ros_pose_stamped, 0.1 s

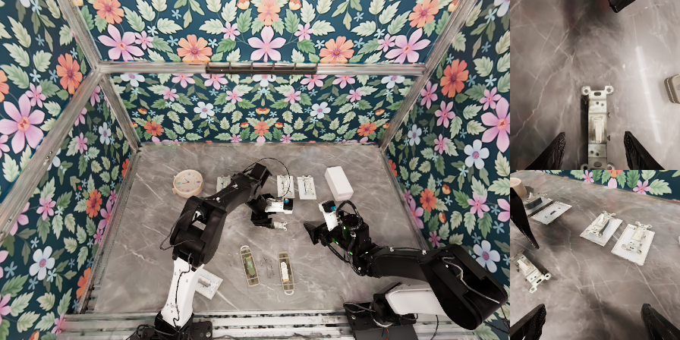R 300 -173 78, 80 37 -48, 42 -91 -1, 91. L 332 -19 53, -14 -51 -85, -97 25 1, 56. Camera -108 106 923, 61 -8 -79, -11 -99 2
right_pose: {position: {x: 0.3003, y: -0.1731, z: 0.0784}, orientation: {x: -0.841, y: -0.182, z: -0.497, w: 0.111}}
right_gripper: {position: 0.0911}
left_pose: {position: {x: 0.3317, y: -0.0194, z: 0.0532}, orientation: {x: 0.589, y: -0.761, z: 0.165, w: 0.218}}
left_gripper: {position: 0.0562}

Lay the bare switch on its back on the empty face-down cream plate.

right_gripper: {position: 0.0915}
left_pose: {position: {x: 0.3302, y: -0.0222, z: 0.0560}, orientation: {x: 0.584, y: -0.761, z: 0.168, w: 0.227}}
left_gripper: {position: 0.0555}
